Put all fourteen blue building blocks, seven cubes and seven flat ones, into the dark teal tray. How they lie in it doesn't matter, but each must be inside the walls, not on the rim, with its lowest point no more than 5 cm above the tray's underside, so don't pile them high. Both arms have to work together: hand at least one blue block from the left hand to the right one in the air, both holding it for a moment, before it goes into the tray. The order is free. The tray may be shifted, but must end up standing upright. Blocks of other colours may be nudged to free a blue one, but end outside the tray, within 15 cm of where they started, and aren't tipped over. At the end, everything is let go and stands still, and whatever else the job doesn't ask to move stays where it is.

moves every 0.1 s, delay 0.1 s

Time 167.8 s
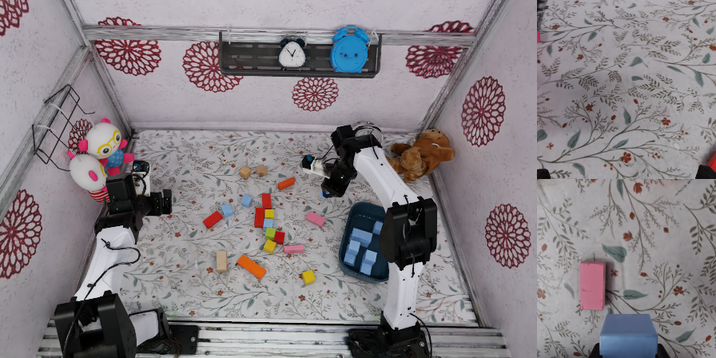C555 R547718390479597509547502588029 L415707383502565576600500498089

R542484476501492500500
R542486476501492500500
R539494478501492500500
R536502478501492500500
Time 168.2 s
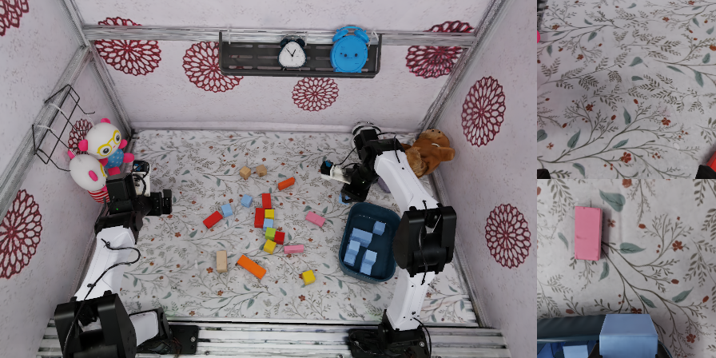C555 R560717385481598507543502590029 L415707383502565576600500498089

R533508480501492500500
R526516486503493500500
R519521492505494501500
R514522496506495501500
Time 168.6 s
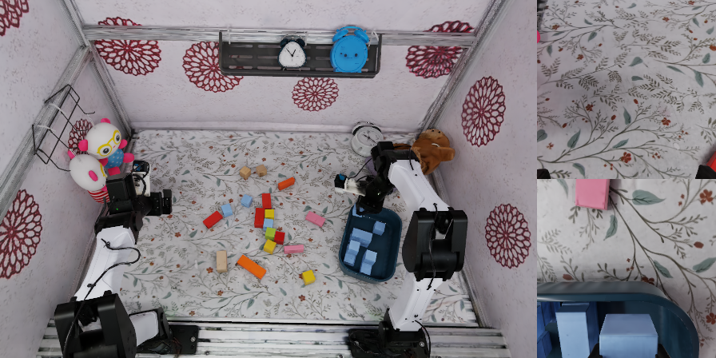C555 R570725377481598502539506592029 L415707383502565576600500498089

R509512501506496501500
R506507505507498501500
R504507506506498501500
R503510502504499501500
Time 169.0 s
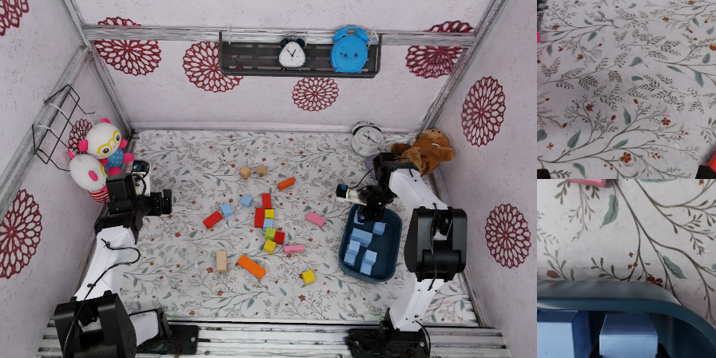C555 R572734376481598503536504593029 L415707383502565576600500498089

R503509501504499501500
R503509501
R503507500
R503505501
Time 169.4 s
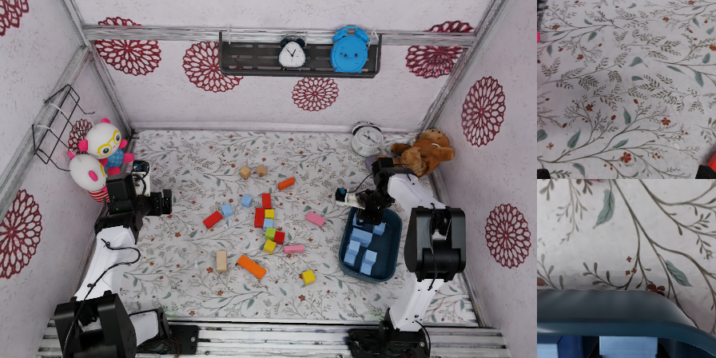C555 R572737377481598505536502593029 L415707383502565576600500498089

R503506500
R503508499
R503508497
R503505497
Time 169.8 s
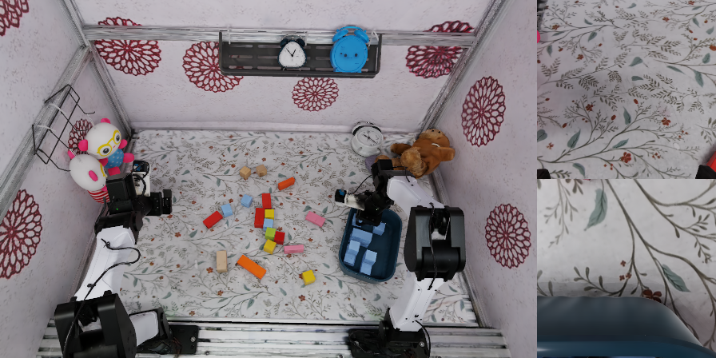C555 R572740377481598507536500593029 L415707383502565576600500498089

R503502497
R503500498
R503500497
R503500496
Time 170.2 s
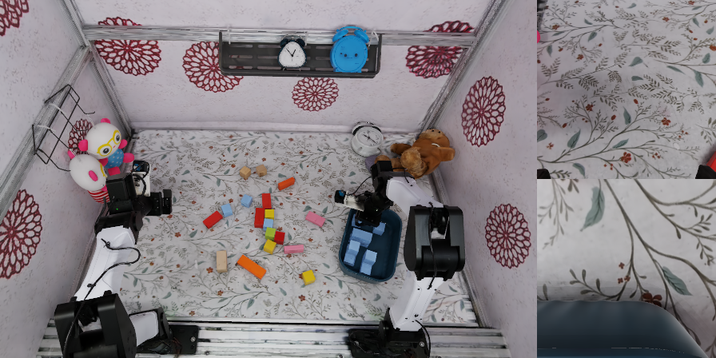C555 R572741378481598507536500593029 L415707383502565576600500498089

R503499496
R503499496
R501499496
R500499496
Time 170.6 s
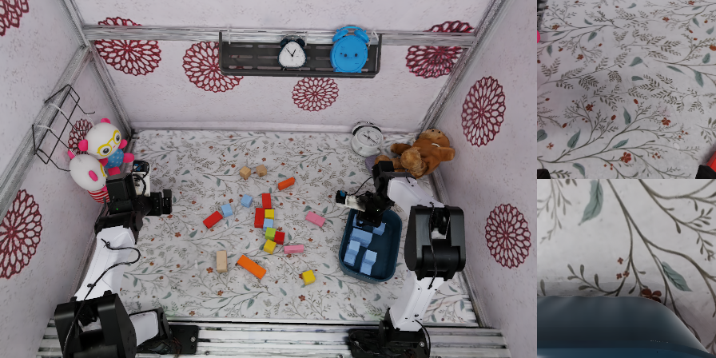C555 R573741378481598507536500593029 L415707383502565576600500498089

R499498497
R499498498
R499498499
R499498500
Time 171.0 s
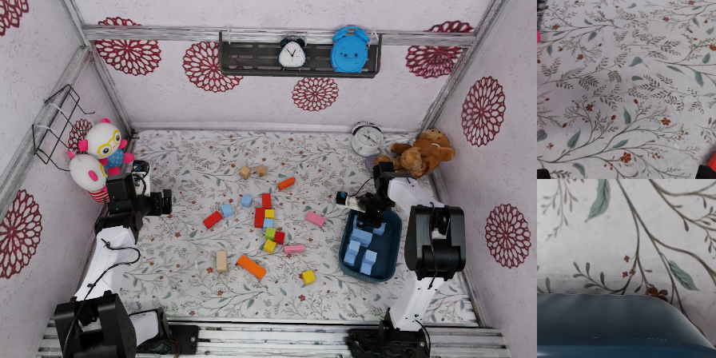C555 R573741377481598506535501594029 L415707383502565576600500498089

R500498501
R500498501
R500498501
R500498501
R500498501
R500498501
R500498501
R500498501
R500498501
R500498501
R500498501
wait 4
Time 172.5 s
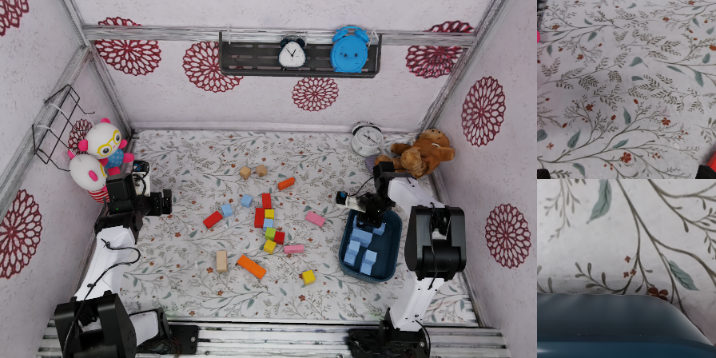C555 R573741377480598506535501594029 L415707383502565576600500498089

hold
R500500500500500500514
R500500501500500500511
R500500500500500500507
hold
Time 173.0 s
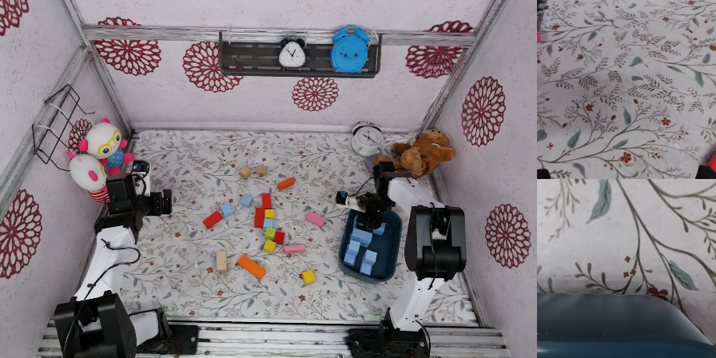C555 R573741377480598506535501594040 L415707383502565576600500498089

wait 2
R500482500
R500464501
R496442503501501502500
R493431502502501504500
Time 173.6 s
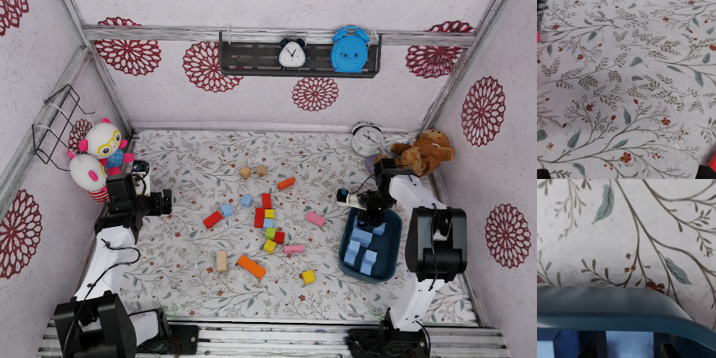C555 R573735377480598507535501594040 L415707383502565576600500498089

R476438499500502505507
R460449496497502506507
R451474496495502506500
R447492498495502506500
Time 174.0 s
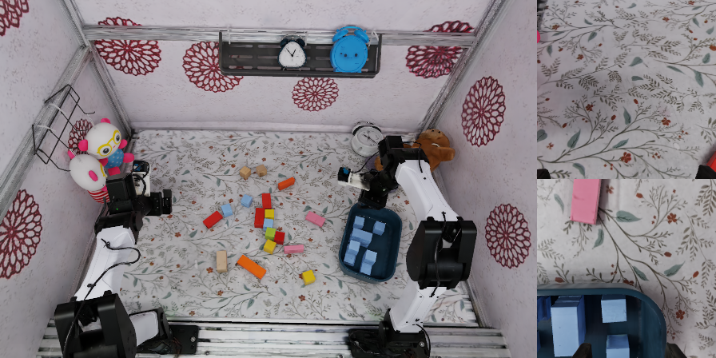C555 R567713381477596514536495593046 L415707383502565576600500498089

R451506501495503505500
R466509504496504503500
R465513510498504503500
R462516513499504504500
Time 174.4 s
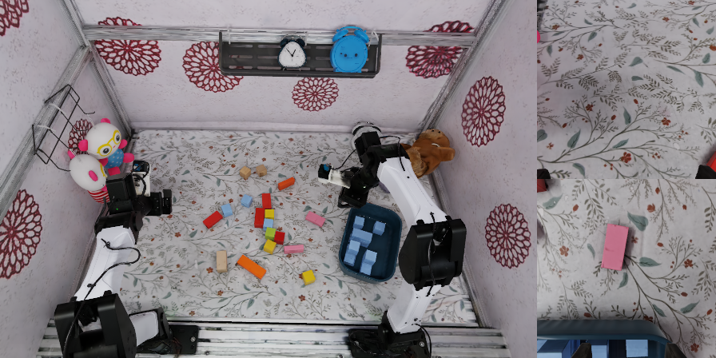C555 R552711380473596511536500593046 L415707383502565576600500498089

R454518516500503504500
R461515516501503504500
R462514517502503504500
R460514518502504505500
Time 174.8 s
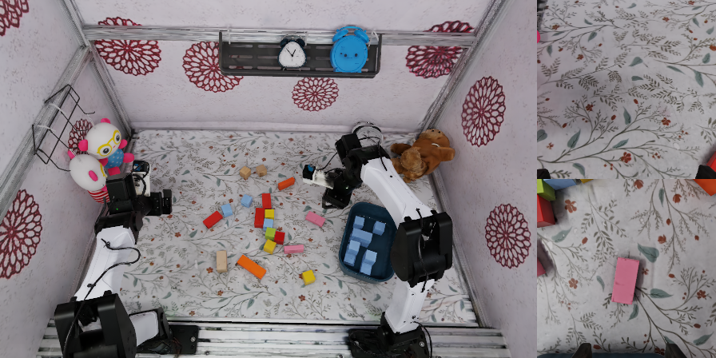C555 R542715381471595510537501593046 L415707383502565576600500498089

R453516519502503505500
R460515516501502504500
R459515515501503504500
R459514516502503505500
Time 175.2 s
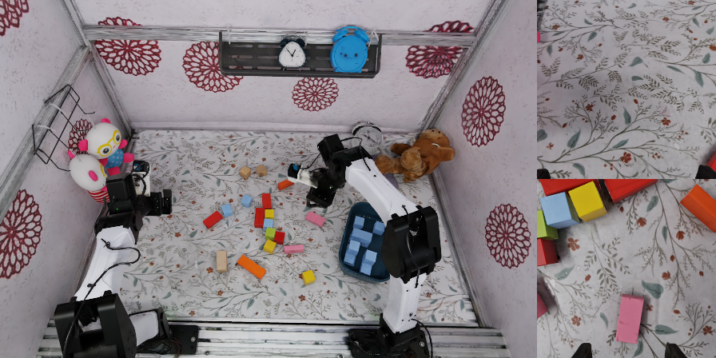C555 R530718384468594512539502592046 L415707383502565576600500498089

R452515518503503505500
R459515515502502504500
R459516515502503504500
R458516517502503504500
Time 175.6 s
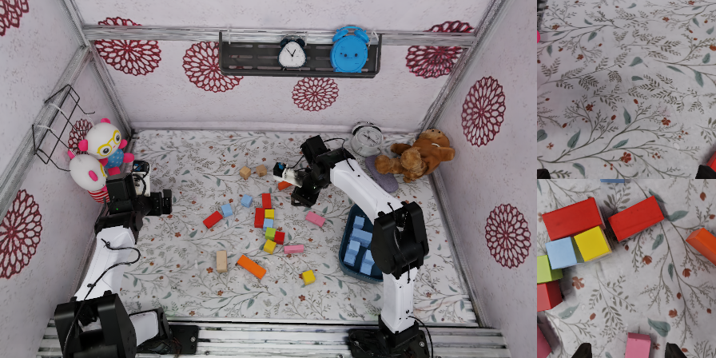C555 R519720387465593514539502592046 L415707383502565576600500498089

R452517518502503504500
R459516515502502504500
R460517514502503503500
R459517515502503503500
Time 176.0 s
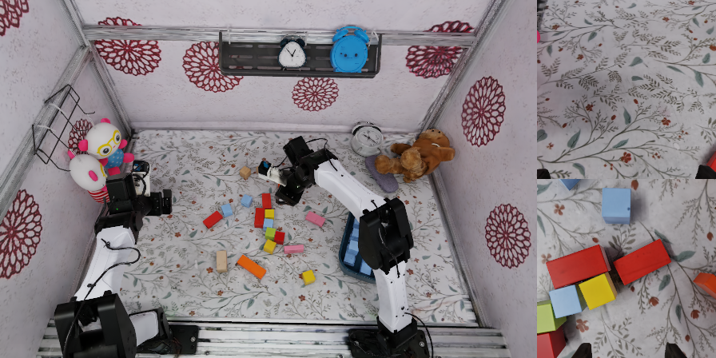C555 R508722389462591515540502592046 L415707383502565576600500498089

R454517517503503504500
R460518513503502502500
R466519511502503501500
R471516513502503501500
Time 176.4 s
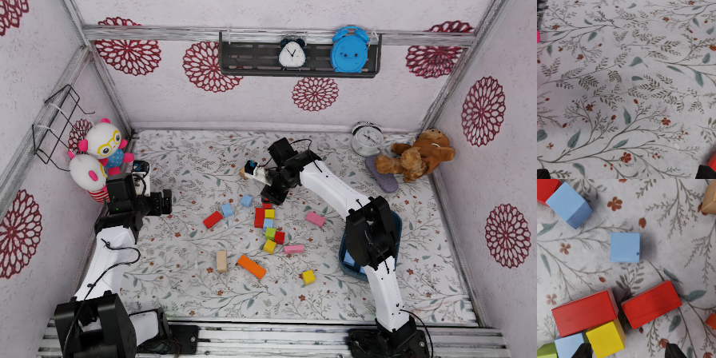C555 R497725392459590516541503591046 L415707383502565576600500498089

R473515514502503501500
R475516512502502501500
R478517509
R481517507
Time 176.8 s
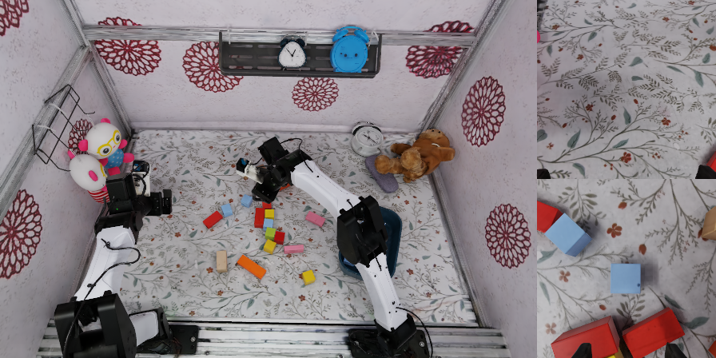C555 R490725394457589518542502591046 L415707383502565576600500498089

R483516507
R485516506
R486517505
R486518505501502499500
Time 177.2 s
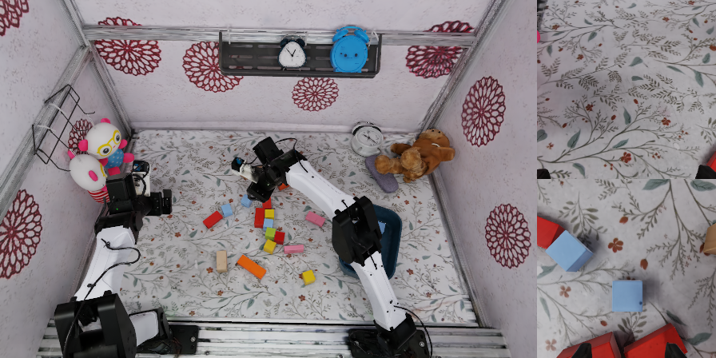C555 R487726396456588518542502591046 L415707383502565576600500498089

R488518504
R490517504
R491516505
R492516506
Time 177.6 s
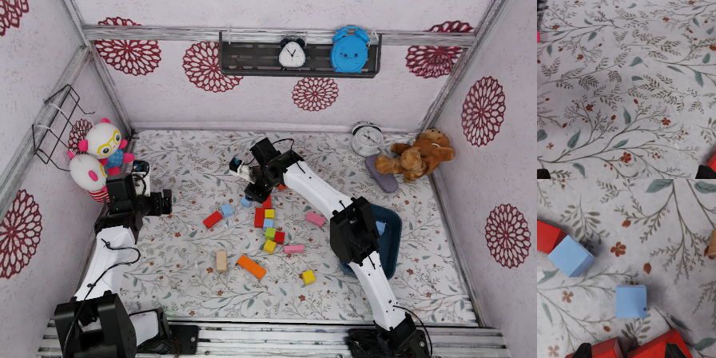C555 R485726395457588518543502590046 L415707383502565576600500498089

R492516506
R493513505
R495507504
R497499503
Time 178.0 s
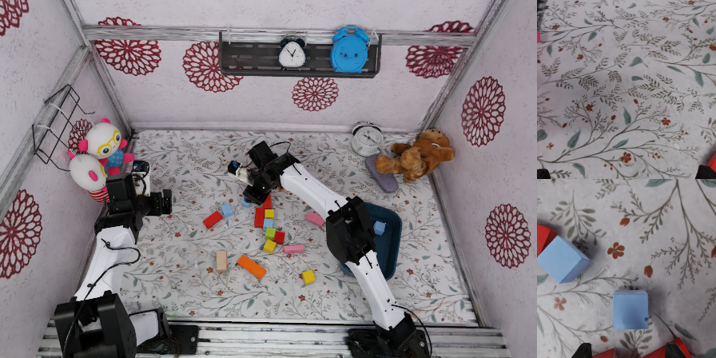C555 R484731396459589518543502590046 L415707383502565576600500498089

R498495503
R499496501
R500497500
hold
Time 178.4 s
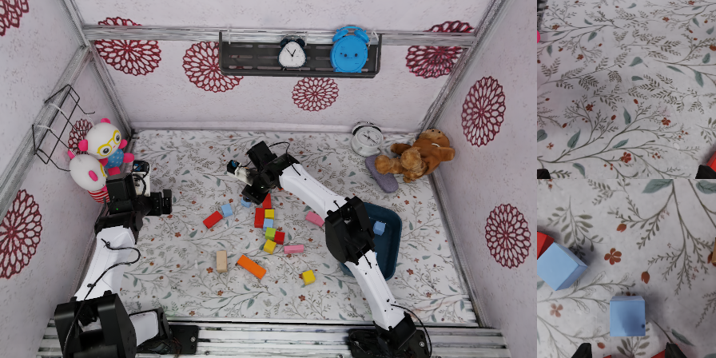C555 R483731397458588520544500590046 L415707383502565576600500498089

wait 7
R498509501
R495516502
R495518502
R494524502
R495530501
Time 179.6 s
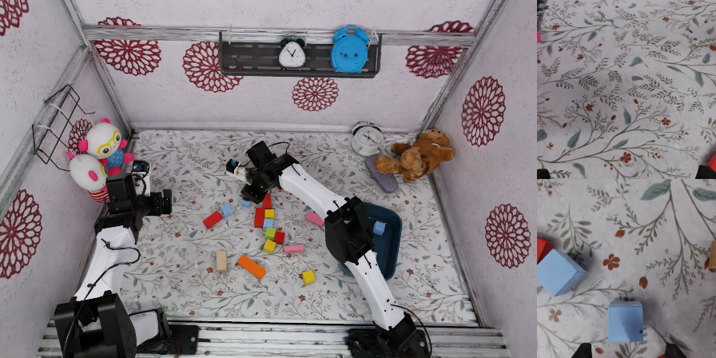C555 R482730398457587521543499590046 L415707383502565576600500498089

R496532500497500498500
R497531500497500498500
R498525500497500498500
R498521500
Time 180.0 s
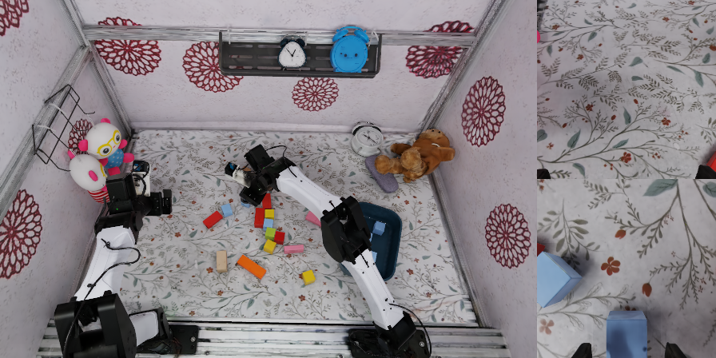C555 R481736398457588520543500590046 L415707383502565576600500498089

R497520500
R496519501
R496520501
R497519501
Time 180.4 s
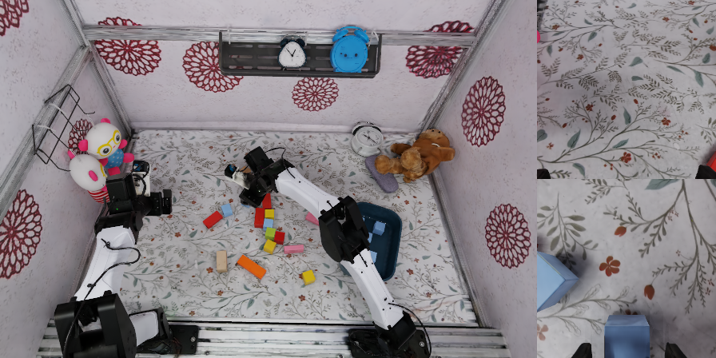C555 R481738398457588520543500590046 L415707383502565576600500498089

R498516500
R498514500
R498512500
R499512500
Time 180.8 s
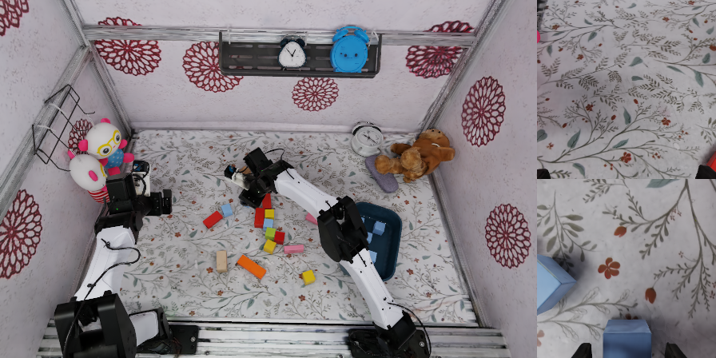C555 R480739398457588520543501590046 L415707383502565576600500498089

R499512500
R499510500
R499506500
hold
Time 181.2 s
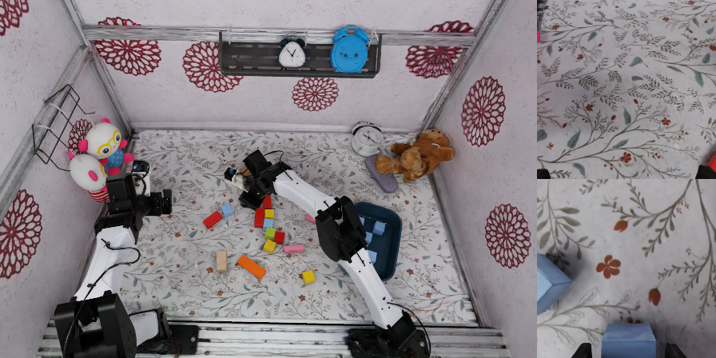C555 R480743398458589518543502590046 L415707383502565576600500498089

R499498501
R499498501
R500498501
R500498501
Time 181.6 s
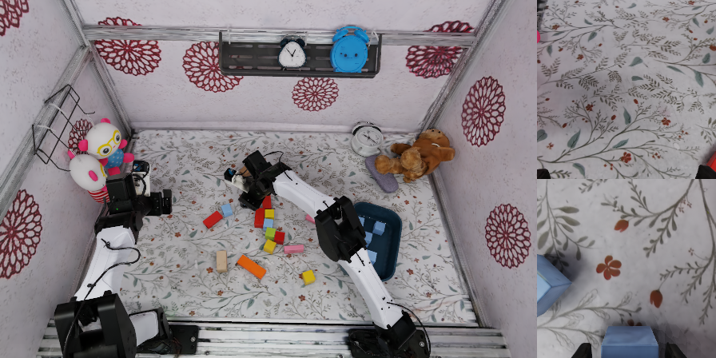C555 R480743398458589519543501590046 L415707383502565576600500498089

R500498501
hold
hold
hold
hold
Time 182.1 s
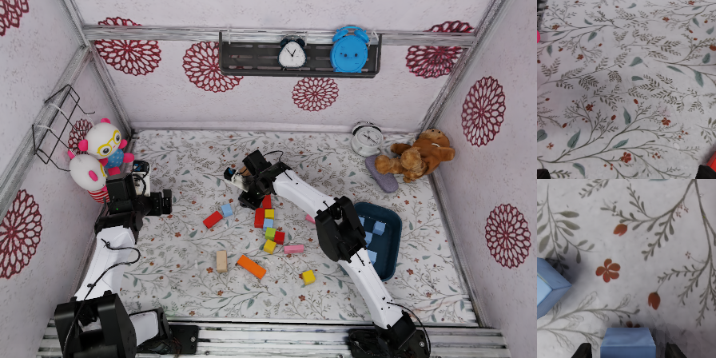C555 R480742399458589519543501590046 L415707383502565576600500498089

R501501499500500500494
R501501499500500500494
R501501499500500500487
R501501499500500500487
R501501499500500500487
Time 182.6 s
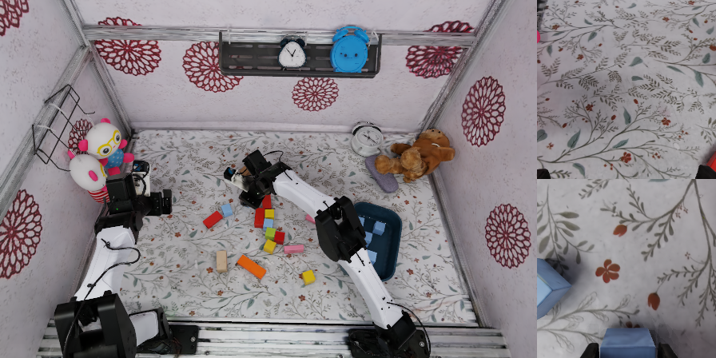C555 R480742399458588519543501590031 L415707383502565576600500498089

R501501499500500500491
R502501498500500500493
R502501498499500500494
R502501498499500499494
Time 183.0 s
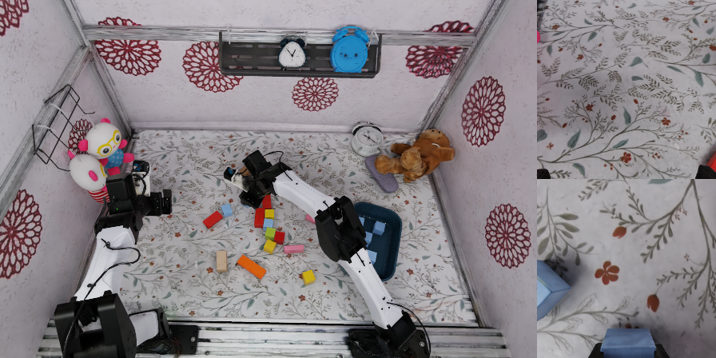C555 R479742399457588520543501590029 L415707383502565576600500498089

R502483498499500499504
R502466498
R513449497499499499500
R521437497
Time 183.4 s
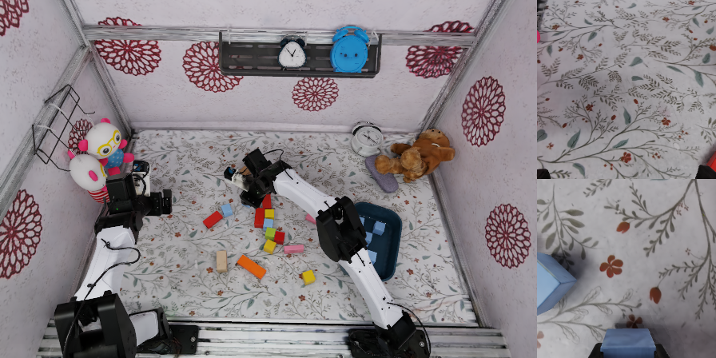C555 R480737398458589519543501590029 L415707383502565576600500498089

R535448491500498499500
R544453492
R548460493501498500500
R533470498502498501500
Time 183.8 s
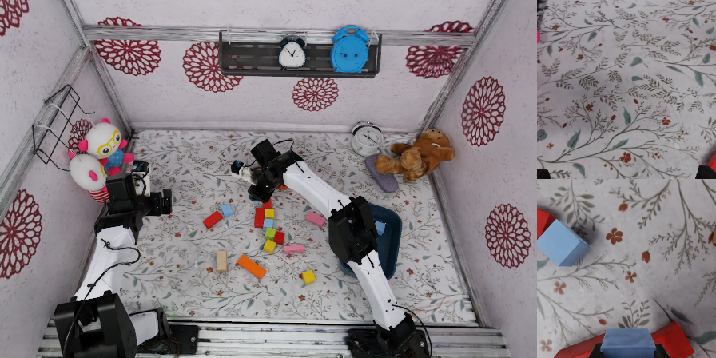C555 R490728395461591516543503590029 L415707383502565576600500498089

R529478497502497502500
R532484493502496501500
R539483491502496501500
R529477500505497503500
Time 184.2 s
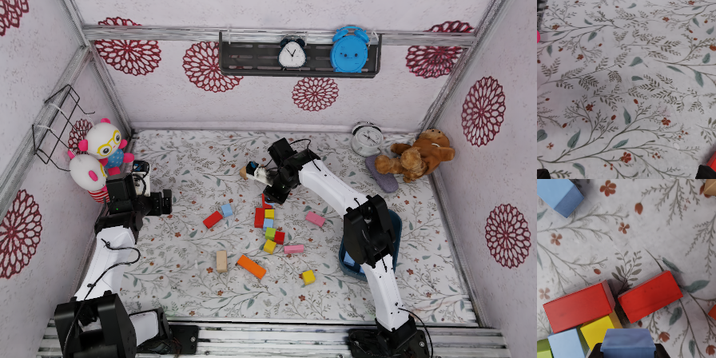C555 R502727391464592513543504590029 L415707383502565576600500498089

R528474502506497504500
R529476500505496504500
R537480495504496503500
R529481499504497503500
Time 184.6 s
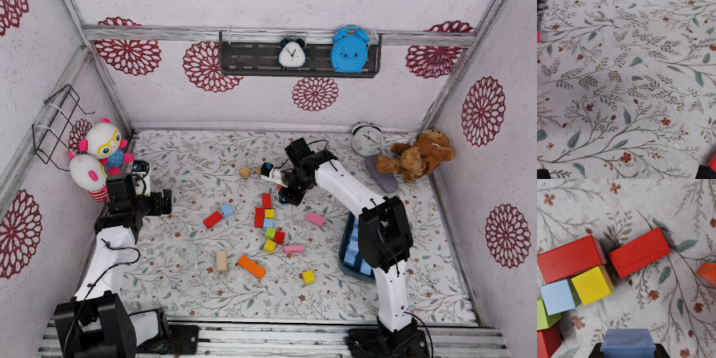C555 R513725389464592513542504591029 L415707383502565576600500498089

R529480498504497503500
R530481497504496503500
R537483492503495502500
R530482496503496502500
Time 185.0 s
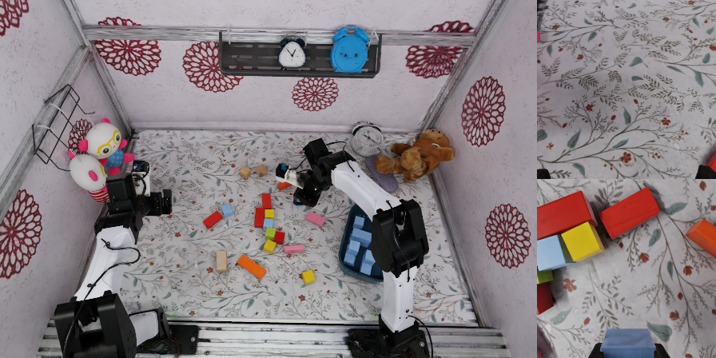C555 R526723387464592513542504591029 L415707383502565576600500498089

R530482495503496502500
R532484492503495502500
R539486487501495501500
R531485492502497501500
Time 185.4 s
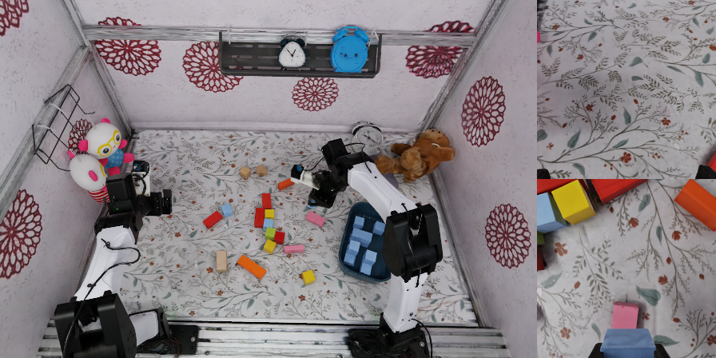C555 R537722385464593513541503591029 L415707383502565576600500498089

R530484492502496501500
R531486490502495501500
R538487487501495501500
R532487490501496501500
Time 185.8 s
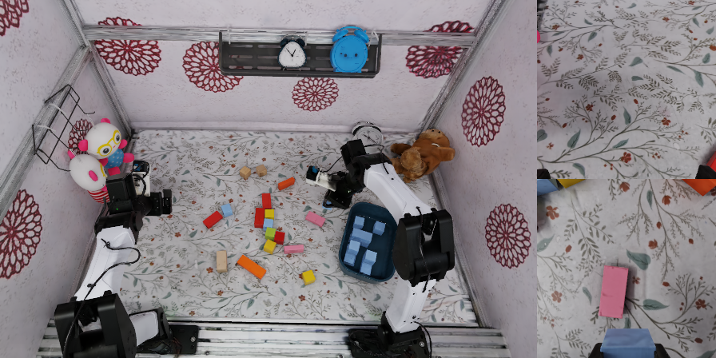C555 R546721384465593514540502592029 L415707383502565576600500498089

R531487490501496501500
R531487488501495501500
R537488485500495501500
R530487488501496502500
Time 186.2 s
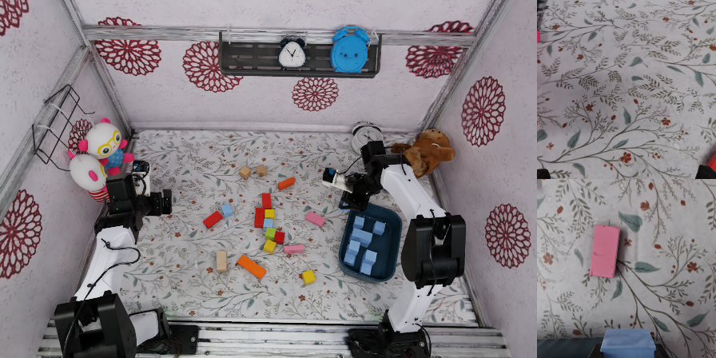C555 R560720381466593513540502592029 L415707383502565576600500498089

R530489488501496502500
R530491486500495502500
R536492484500495501500
R529491487500496501500
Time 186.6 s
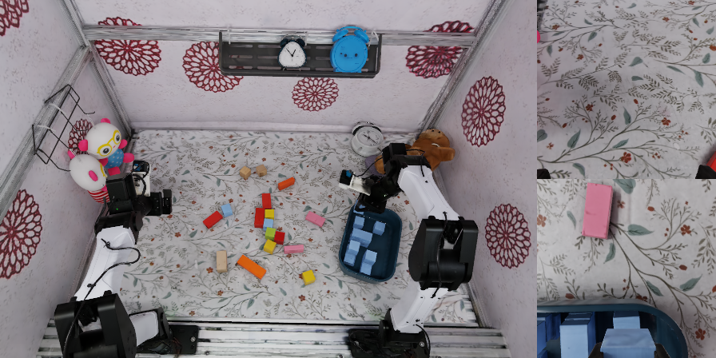C555 R569719379466593513539502592029 L415707383502565576600500498089

R526498487500496501500
R527504487501495502500
R529509486501496502500
R525505490501497502500
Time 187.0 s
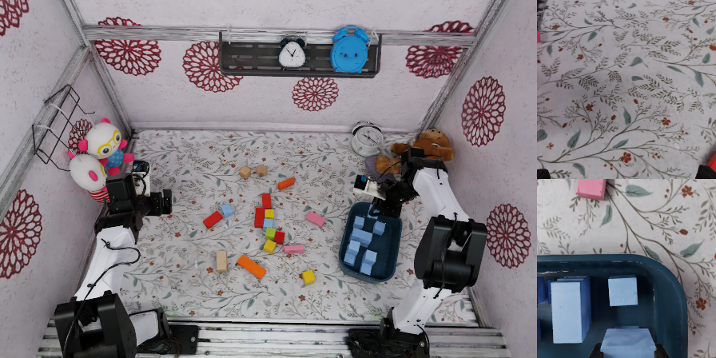C555 R580722376467594511538503592029 L415707383502565576600500498089

R514508495502496501500
R505511499503496501500
R502516498502497502500
R502514500501498502500
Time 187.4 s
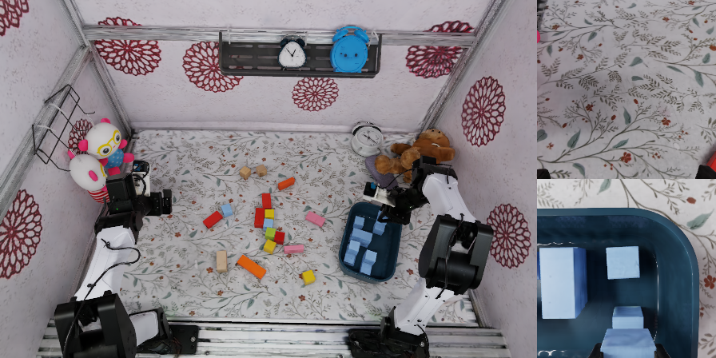C555 R585726373467594511537502593029 L415707383502565576600500498089

R503510502502498502500
R503509502
R503510500
R502510500
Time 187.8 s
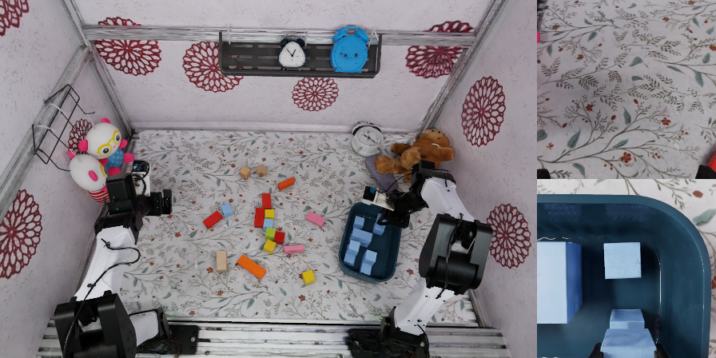C555 R586730373467594512536500593029 L415707383502565576600500498089

R502510500
R502510500
R501507499
R500504499
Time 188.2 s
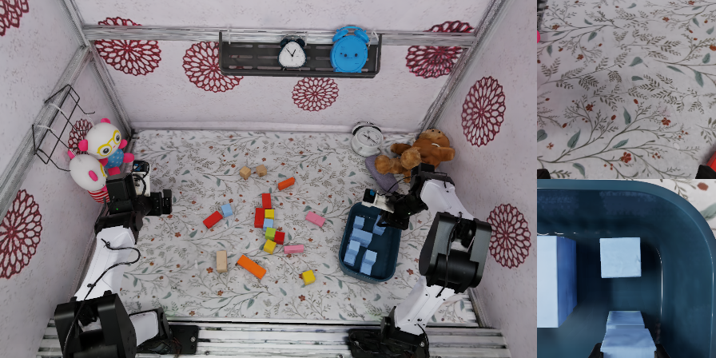C555 R587732373467594512536500593029 L415707383502565576600500498089

R500502499
hold
R499501498499500503500
R499501498
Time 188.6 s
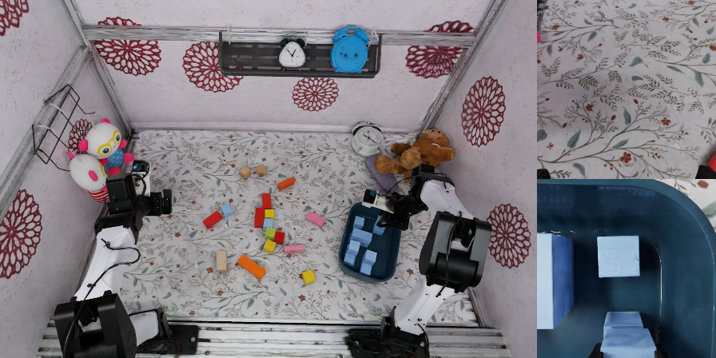C555 R587733373467593513535500594029 L415707383502565576600500498089

R499500498
R499500498
R499500498
hold
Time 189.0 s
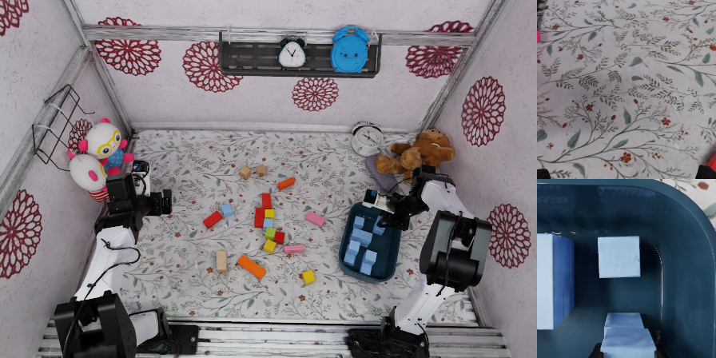C555 R587733373465593513535501594029 L415707383502565576600500498089

hold
hold
hold
hold
